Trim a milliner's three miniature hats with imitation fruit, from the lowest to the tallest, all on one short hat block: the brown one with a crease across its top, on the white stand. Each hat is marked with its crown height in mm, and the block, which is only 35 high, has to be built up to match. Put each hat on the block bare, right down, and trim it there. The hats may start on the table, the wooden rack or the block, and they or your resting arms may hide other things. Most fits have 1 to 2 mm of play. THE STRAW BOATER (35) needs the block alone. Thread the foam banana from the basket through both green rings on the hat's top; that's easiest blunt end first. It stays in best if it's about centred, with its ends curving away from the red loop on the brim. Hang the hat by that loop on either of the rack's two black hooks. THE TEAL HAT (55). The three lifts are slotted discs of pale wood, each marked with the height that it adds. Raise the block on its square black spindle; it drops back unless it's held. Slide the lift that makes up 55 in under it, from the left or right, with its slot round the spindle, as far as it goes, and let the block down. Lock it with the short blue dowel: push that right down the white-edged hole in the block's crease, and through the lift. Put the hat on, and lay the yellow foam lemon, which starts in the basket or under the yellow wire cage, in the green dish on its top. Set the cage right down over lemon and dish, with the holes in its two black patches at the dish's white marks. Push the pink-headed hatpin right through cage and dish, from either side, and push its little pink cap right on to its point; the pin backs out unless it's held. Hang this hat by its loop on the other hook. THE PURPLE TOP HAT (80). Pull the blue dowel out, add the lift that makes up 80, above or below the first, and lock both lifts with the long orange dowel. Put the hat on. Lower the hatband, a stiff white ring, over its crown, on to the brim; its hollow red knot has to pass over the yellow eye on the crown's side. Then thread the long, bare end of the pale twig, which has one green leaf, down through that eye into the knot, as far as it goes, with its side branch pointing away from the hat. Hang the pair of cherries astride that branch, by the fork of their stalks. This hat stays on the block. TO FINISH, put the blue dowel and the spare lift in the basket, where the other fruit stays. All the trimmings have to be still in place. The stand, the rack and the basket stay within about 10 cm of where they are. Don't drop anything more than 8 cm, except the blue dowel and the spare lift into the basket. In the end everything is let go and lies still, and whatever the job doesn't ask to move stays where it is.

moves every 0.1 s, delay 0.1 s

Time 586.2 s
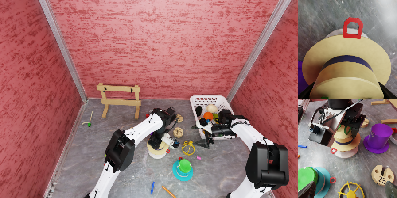C546 R562676359413549509512502599090 L515698358498600501450500414076

L501501499500500499489
hold
hold
hold
L500500498
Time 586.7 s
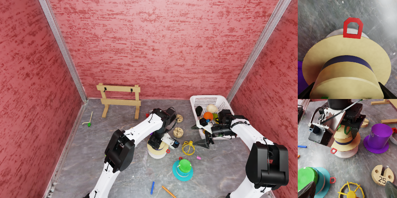C546 R562676359413549509512502599090 L515698358499600501450500413076

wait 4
L500500498499495500490
L501500499500490500490
L501500499500482499490
L501499499500477499490
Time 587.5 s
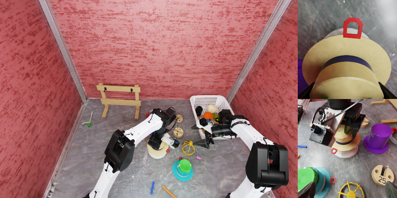C546 R562676359413549509512502599090 L515698358499600501456500410076

L501499499499473500490
L502499499499471500490
L502499500500470499490
L503499500500469499490
